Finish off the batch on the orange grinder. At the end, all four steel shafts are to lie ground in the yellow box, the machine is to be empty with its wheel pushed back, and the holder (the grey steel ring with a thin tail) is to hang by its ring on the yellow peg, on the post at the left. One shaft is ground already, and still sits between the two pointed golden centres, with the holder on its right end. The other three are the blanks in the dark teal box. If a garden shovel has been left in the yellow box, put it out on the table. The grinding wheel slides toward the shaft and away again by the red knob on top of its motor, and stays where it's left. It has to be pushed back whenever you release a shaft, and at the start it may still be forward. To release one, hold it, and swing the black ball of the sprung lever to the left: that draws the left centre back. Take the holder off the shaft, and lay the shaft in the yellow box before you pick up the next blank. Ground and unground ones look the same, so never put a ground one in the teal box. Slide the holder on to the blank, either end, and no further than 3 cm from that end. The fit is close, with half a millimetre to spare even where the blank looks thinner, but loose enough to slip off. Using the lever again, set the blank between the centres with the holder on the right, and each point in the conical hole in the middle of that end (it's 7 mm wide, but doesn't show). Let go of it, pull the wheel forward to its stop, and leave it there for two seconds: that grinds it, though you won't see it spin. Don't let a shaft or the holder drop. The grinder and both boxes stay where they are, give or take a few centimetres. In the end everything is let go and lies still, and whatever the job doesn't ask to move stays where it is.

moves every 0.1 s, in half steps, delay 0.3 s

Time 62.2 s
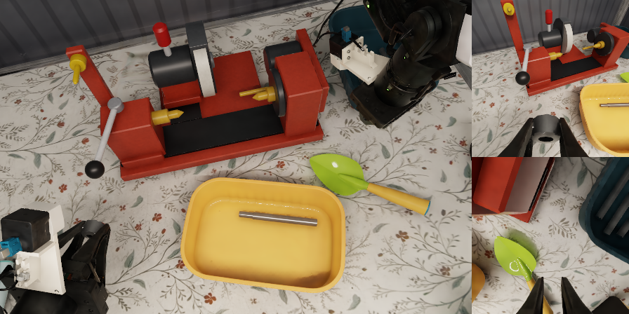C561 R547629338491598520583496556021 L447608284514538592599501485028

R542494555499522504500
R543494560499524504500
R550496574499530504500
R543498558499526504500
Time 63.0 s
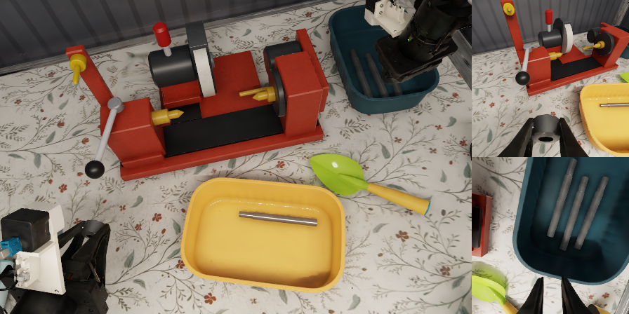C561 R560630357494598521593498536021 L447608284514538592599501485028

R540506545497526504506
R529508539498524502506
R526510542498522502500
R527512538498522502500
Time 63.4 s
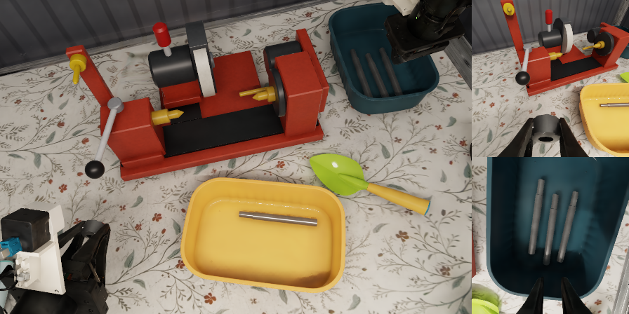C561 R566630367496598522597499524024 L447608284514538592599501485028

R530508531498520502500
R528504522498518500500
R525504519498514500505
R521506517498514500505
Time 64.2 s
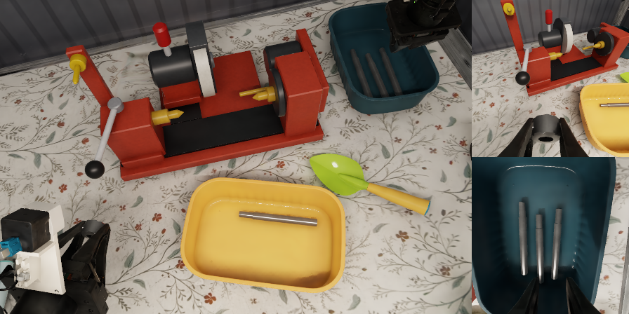C561 R568633376496598520599501512031 L447608284514538592599501485028

R518502510500508498500
R519500508500506498500
R519498506500506498500
R519498506500506498500
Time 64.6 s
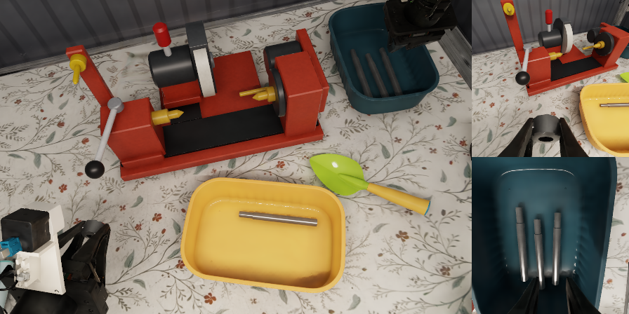C561 R568635377496598520600502509031 L447608284514538592599501485028

R519500506502506498500
R518502504
R512502502
R506502501
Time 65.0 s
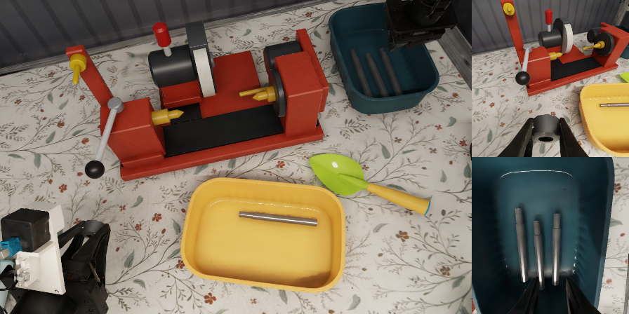C561 R569634378497598520600502508031 L447608284514538592599501485028

hold
hold
hold
hold
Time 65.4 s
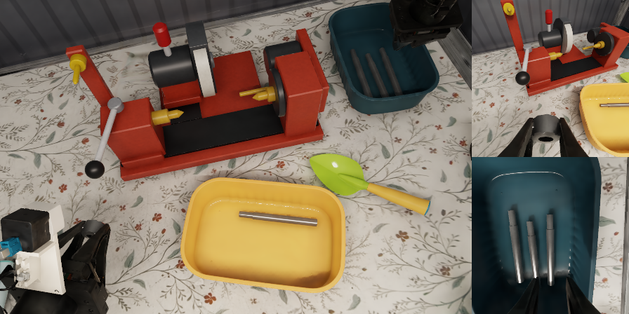C561 R571634378497598521600501506031 L447608284514538592599501485028

hold
hold
hold
hold
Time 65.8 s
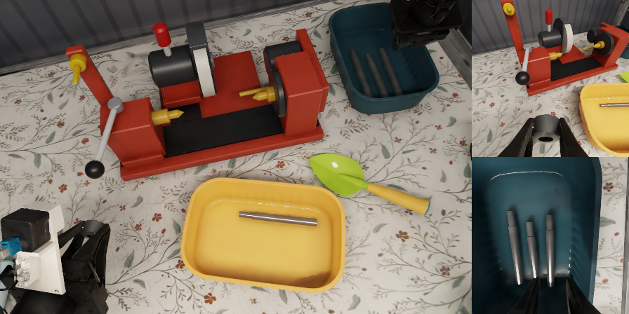C561 R571635378498598521600501506031 L447608284514538592599501485028

R499508506
R498520512
R496542522500498500500
R494564529
R493560525
R493556523498496500500
R493540523
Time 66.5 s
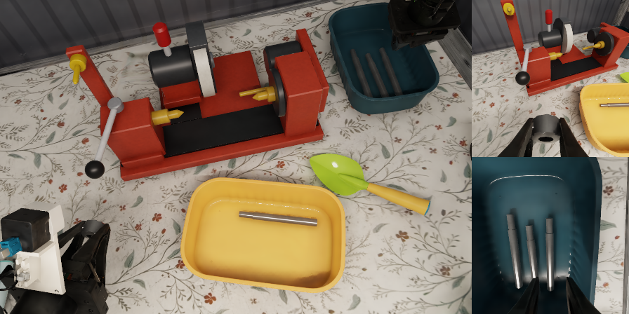C561 R571638380498598521600501506031 L447608284514538592599501485028

R495530524506496499500
R494530517504496501500
R496534511
R495536505
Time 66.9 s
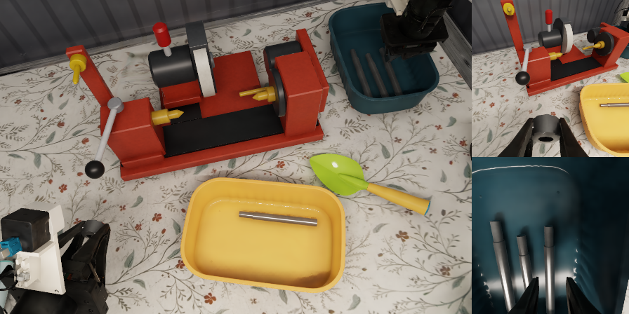C561 R571646382498598519600501506031 L447608284514538592599501485028

R495538503
R494534501
R494532501
R494532501
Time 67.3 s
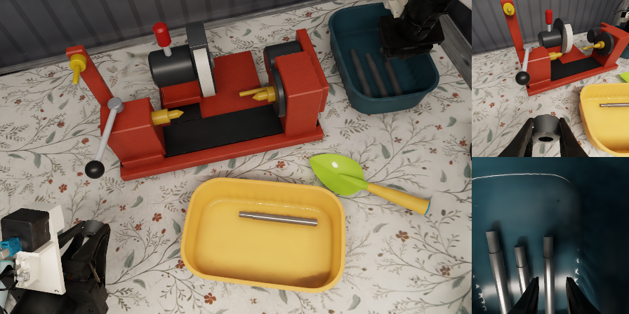C561 R570650383498598521600501506031 L447608284514538592599501485028

R496530501
R496524501
R494520501
R494518499
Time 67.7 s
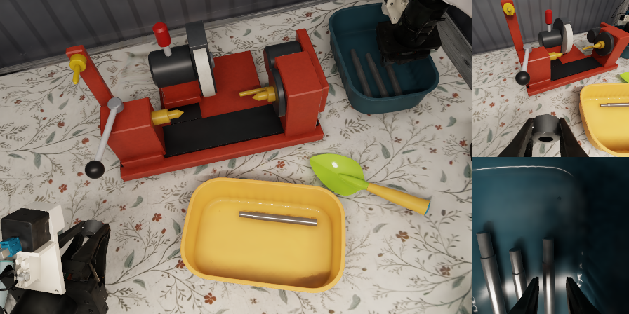C561 R570652383498598521600501506031 L447608284514538592599501485028

R494516499
R494516499
R495516497
R496514497
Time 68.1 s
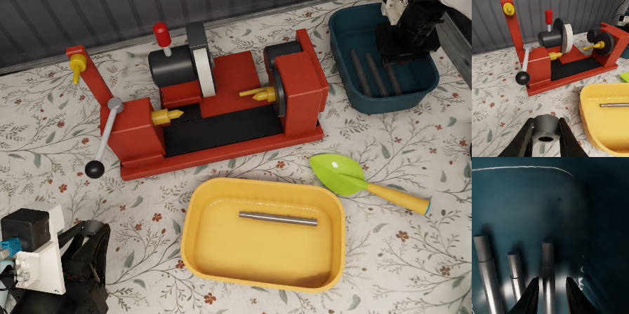C561 R570652383498598521600501506031 L447608284514538592599501485028

R498508500
hold
hold
hold
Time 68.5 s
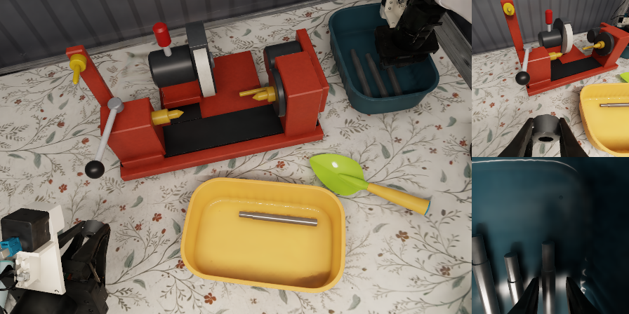C561 R570654383498598520600501507031 L447608284514538592599501485028

R500502500500500500469
R500502500500500500469
R500504498500500498488
R500502498500500500489
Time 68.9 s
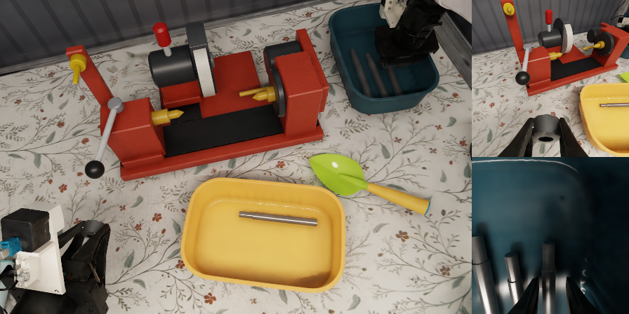C561 R570654383497598521600501508012 L447608284514538592599501485028

R500504498500500500489
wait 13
R500490498
R500478498
R500448498
R498418498
R499410504
R494396501
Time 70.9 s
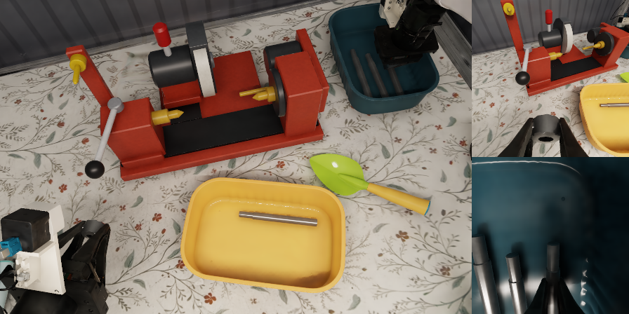C561 R570653383497598519600501508012 L447608284514538592599501485028

R489396492502502502490
R489408485
R470410476498508508490
R451418461498510512490
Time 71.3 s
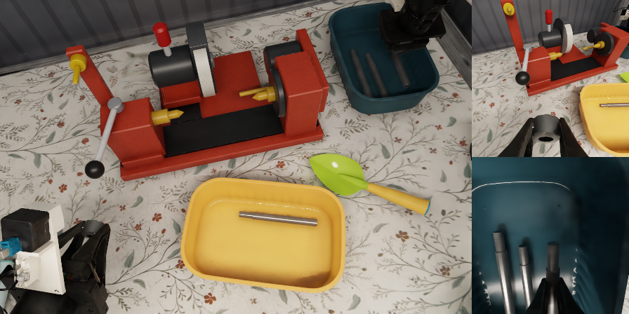C561 R570641384497598521600501508012 L447608284514538592599501485028

R440424455495512513490
R430410455500514518490
R425390458506518522490
R425374458512520523490
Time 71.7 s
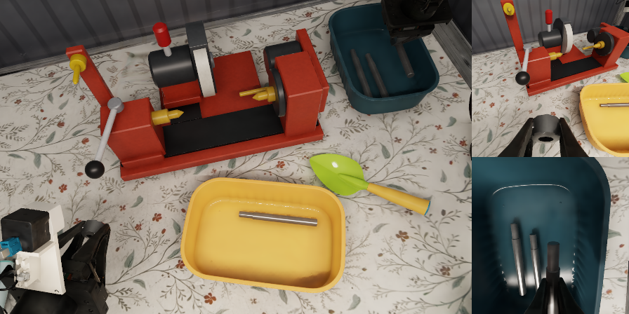C561 R565637380496599516600503505012 L447608284514538592599501485028

R445382468514516519490
R442386464514516519490
R439392461512518521490
R430394455510520522490
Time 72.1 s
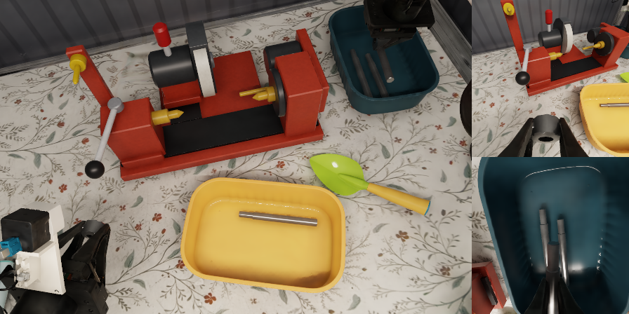C561 R556630376491598516600509500012 L447608284514538592599501485028

R419398447511520527490
R417404438513520527490
R423412437513522527490
R423418446519522528490 L502500500
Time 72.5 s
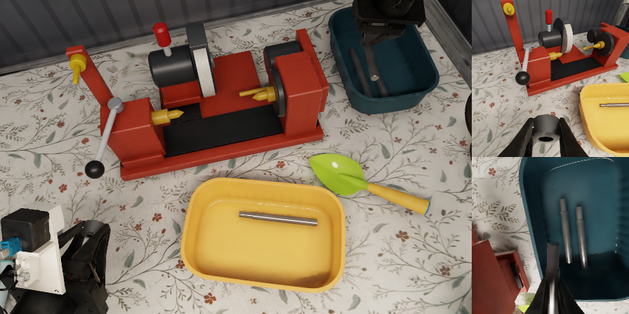C561 R546623368485598516598516492012 L447608284514538592599501485028

R422428451521522529490 L504500501
R423436448521522529490 L505500503500502500490
R440436472520518524490 L505500503
R440434473521518527490 L519496506500508500490
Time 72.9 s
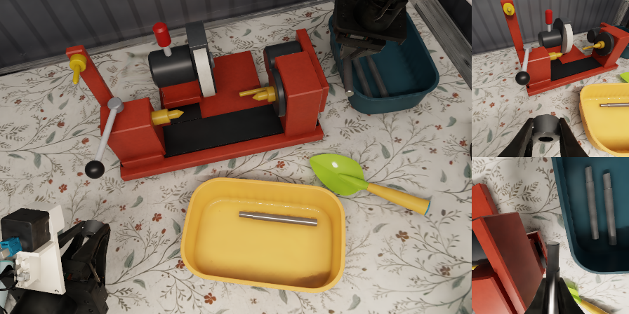C561 R537621358481597517596522485012 L447608284514538592599501485028

R435438468521520529490 L535494509498514500490
R425446448519520528490 L546490514498518500490
R427444459517514528490 L541484510500516498490
R411448457516510532490 L549478512502520498490
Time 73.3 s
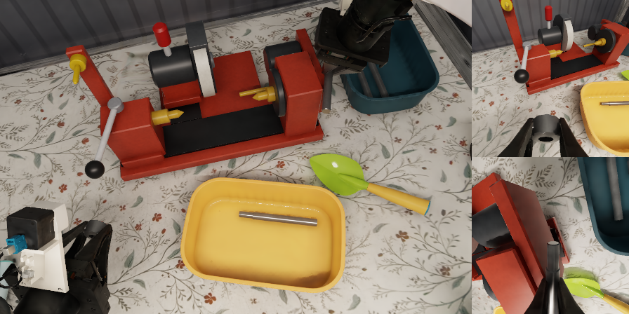C561 R531621350478595523593527477012 L449610285515542590598501482028

R391450453517508538490 L558478514500526500490
R372452435516506544490 L572476519500532500490
R374452440509498545490 L556478516502526498490
R373452443503486546490 L536484505504518499490
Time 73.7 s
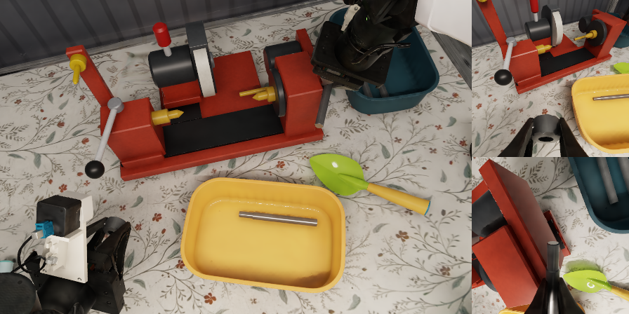C561 R530620346483594531591527468012 L454610287522545587597501475028

R374454446497476546490 L519484498504510499490
R372454445495470546490 L513480498507506497490
R372454445494468548490 L510480500507506497490
R372454445496468548490 L508480500507504497490
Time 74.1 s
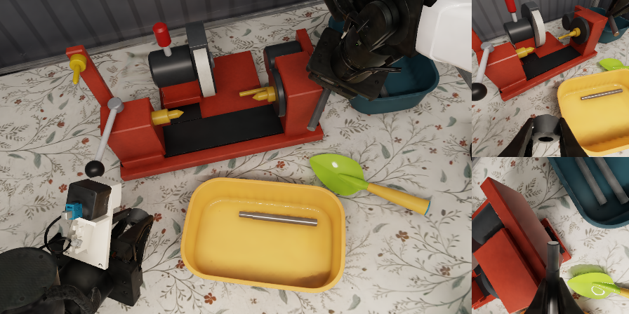C561 R530620345489591540587528460012 L460611289529548583594501467028

R372454445496468548490 L508482502507504497490
R372454445497466546490 L506484501
R372454445495466546490 L504490503
R372454445495466546490
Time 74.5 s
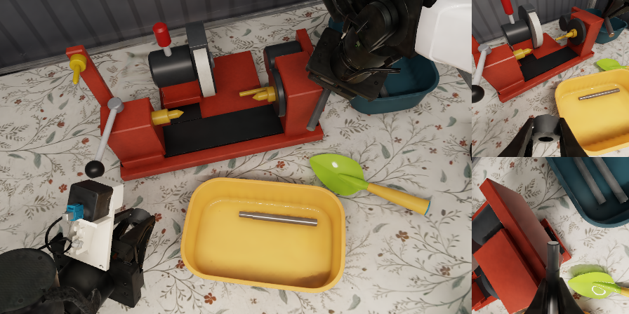C561 R530620345489591540587529459012 L461610288531546583594501465028

R372454445495466546490
R372454445495466546490
R372454445495466546490
R500500500500500500490 L500500500
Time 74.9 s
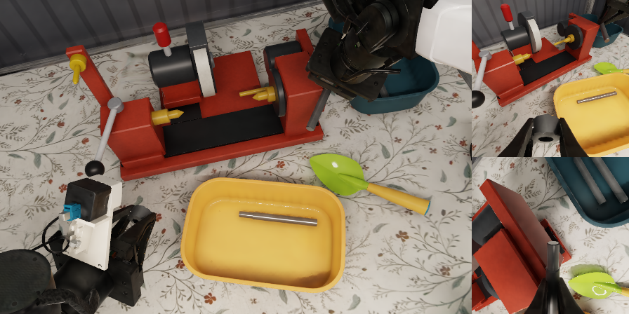C561 R530620345489591540586529459012 L461608289532545584593501464028

hold
R493498496
R489494496
R489494496
R489494496
R493490493
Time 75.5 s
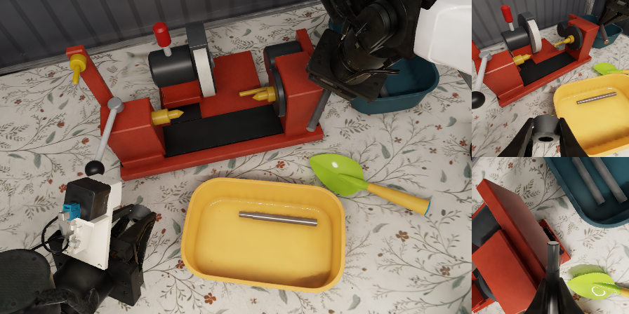C561 R531621345490591540587528459012 L461608289532544584593501464028

R498486491
R507480487
R514470482
R521462468
R526454454
R520450463503498505490
R519442469509500506490
R515444475511502504490
R516450473509502504490
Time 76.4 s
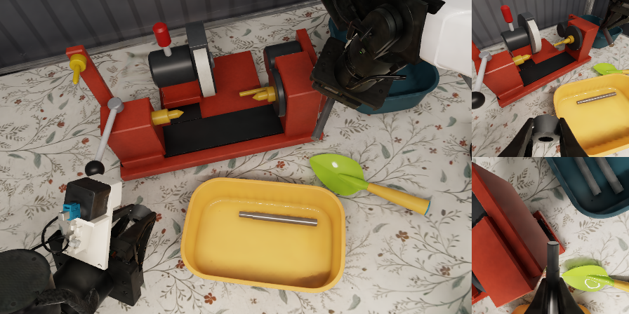C561 R532620339489593535588526459012 L461608289532544584593501464028

R515450477509502504490
R514452480511502504490
R511456486511502504490
R511456486511504504490
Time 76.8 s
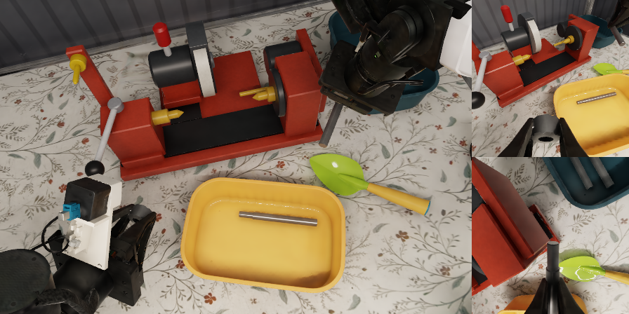C561 R534618336488593535588526460012 L461608289532544584593501464028

R509454487511504504490
R509454484509502504490
R507454485509502504490
R508458489509504504490
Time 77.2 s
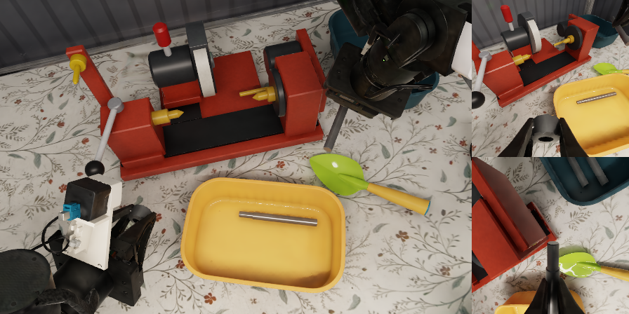C561 R535617334488593535588527460012 L461608289532545584593501464028

R506460493511504504490
R505462495511504504490
R505462497511504504490
R504460499511504504490
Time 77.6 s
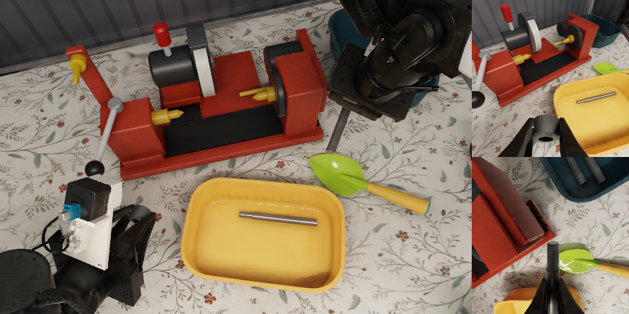C561 R535617332488593535588526460012 L461608289532545584593501464028

R504464501511504504490
R504476503508504502490
R503488505
R503496505
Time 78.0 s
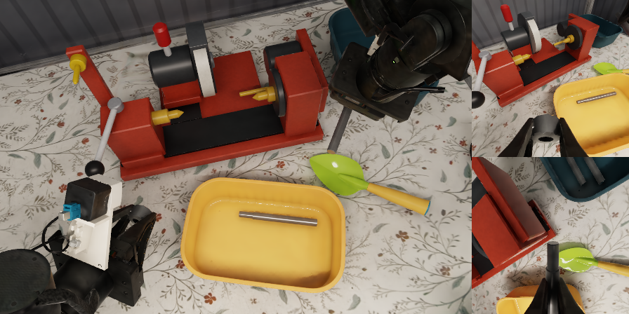C561 R535613332486592538587529460012 L461608289532545584593501464028

R501498504
R499498504
R499498504
R499498504
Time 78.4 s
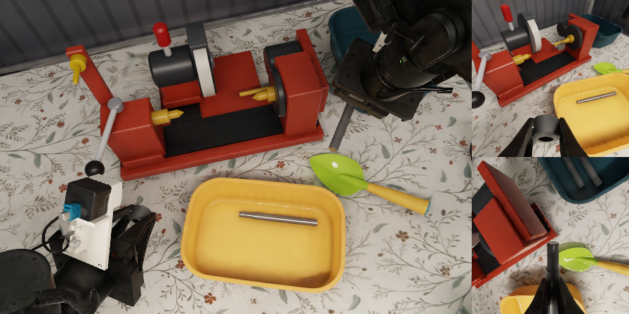C561 R536612332487591539587530460012 L461608289532545584593501464028

R497498504
R497498504
R499498504
hold
hold
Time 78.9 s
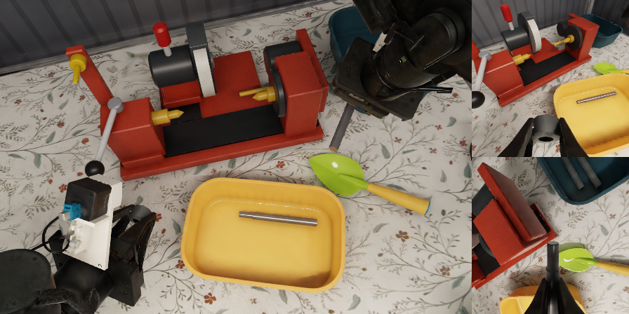C561 R536612332487591540586530460012 L461608289532545584593501464028

hold
hold
hold
hold
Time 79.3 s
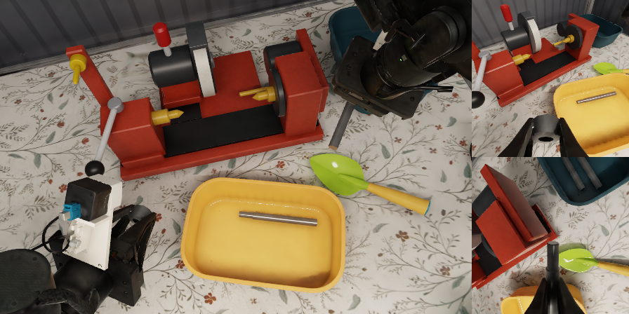C561 R536611332487591540586530460012 L461608289532545584593501464028

hold
hold
hold
hold
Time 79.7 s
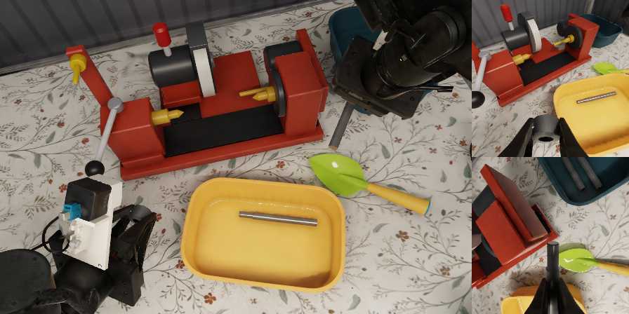C561 R536611332487591540586530460012 L461608289532545584593501464028

hold
hold
hold
hold
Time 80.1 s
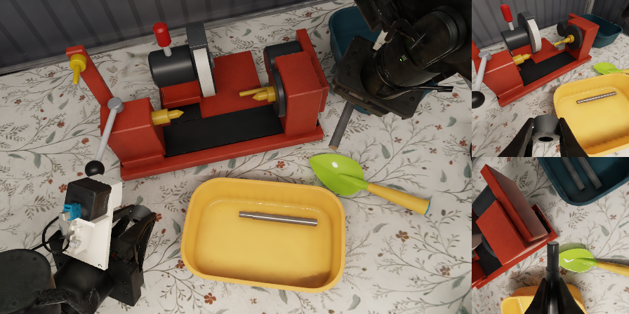C561 R536611332487591540586530460012 L461608289532545584593501464028

hold
hold
hold
R487502495499500504490 L506500501500504500490
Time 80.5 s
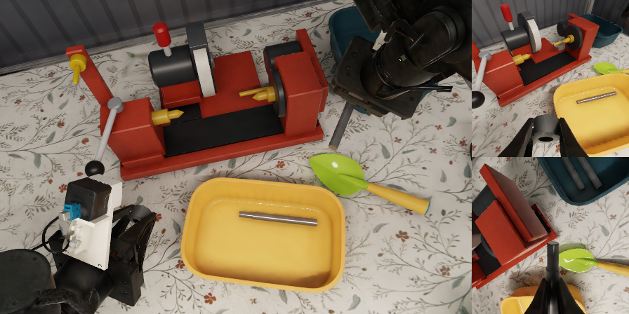C561 R536612332487591540586530460012 L461608289532545584593501464028

R473502490501500506490 L514502503498508502490
R447504479503500513490 L528500504496516501490
R425508468505500517490 L538498506493524503490
R433510470503502517490 L536498503495522503490
R435510466502506519490 L529500500495520503490
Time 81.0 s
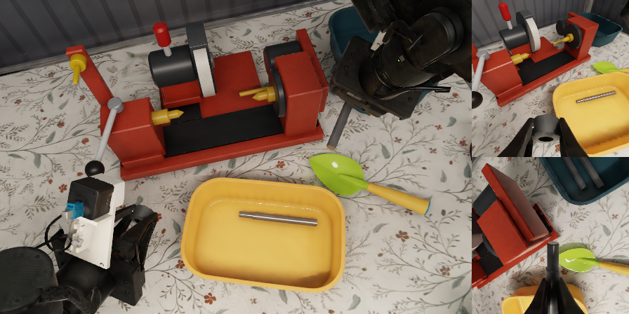C561 R531611331484590541586533461012 L463608290534547582592501461028

R433506468504510521490 L521504498498516502490
R435506468504508519490 L517504497498514502490
R431504468506508522490 L510502500498510502490
R431502470508512522490 L506498501500506500490
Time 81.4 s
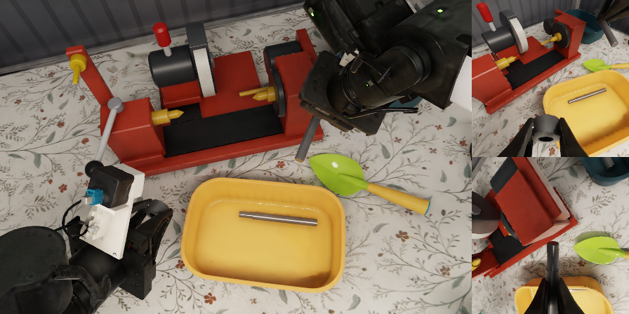C561 R521613327478588541584539462012 L467608290540549578589500454028

R436504473508512520490
R432502472508512522490
R429500475509512524490
R444502483508512520490
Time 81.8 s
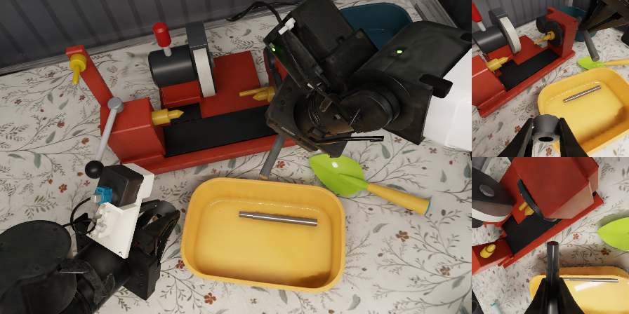C561 R508614321470585543580547463012 L469609290543550576587500451028

R444504484508512520490
R449504490506512520490
R455506489507510518490
R459506490505510515490
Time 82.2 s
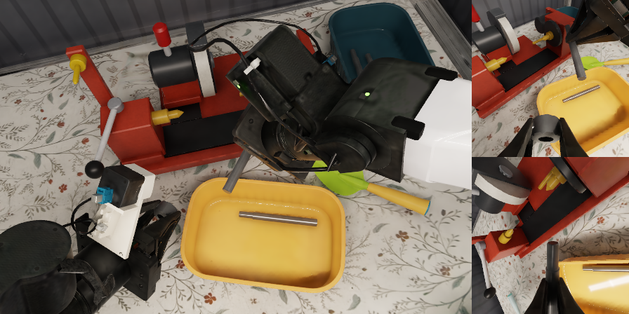C561 R496613317461579548572558463012 L469609290544549575586500450028

R467506491505508513490
R471506494506508511490
R476506495504508509490
R480508496504506509490
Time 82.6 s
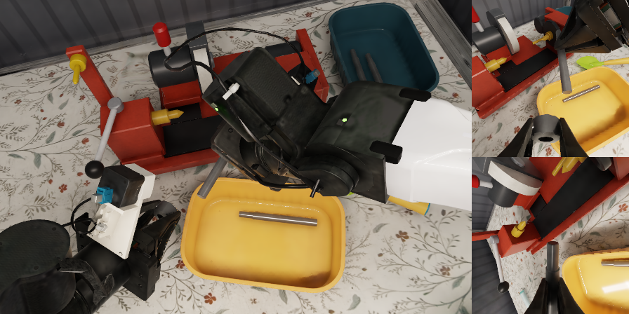C561 R489613315456575550567564462012 L469609290544549575586500450028

R484510497503506507490
R487508495503506507490
R485508495503504505490
R485508493503504505490
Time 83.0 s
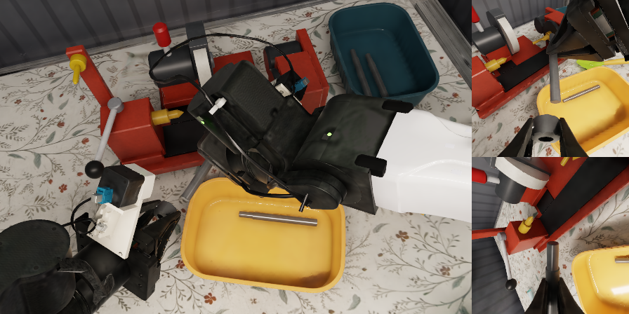C561 R486612314454572552563567462012 L469609290544549575586500450028

R491508496503504505490
R495508497504504503490
R500508500
R502512498
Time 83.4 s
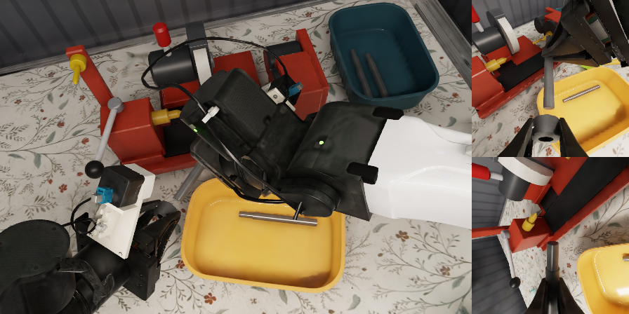C561 R483612313453571553562569462012 L469609290544549575586500450028

R502512498
R502514498
R502510498
R500504498
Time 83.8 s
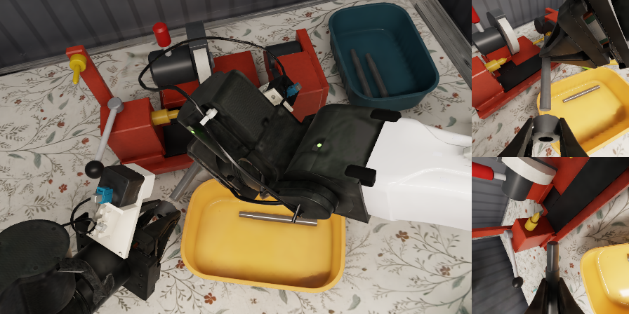C561 R483612313453570554561570462012 L469608290544549575586500450028

hold
hold
hold
hold
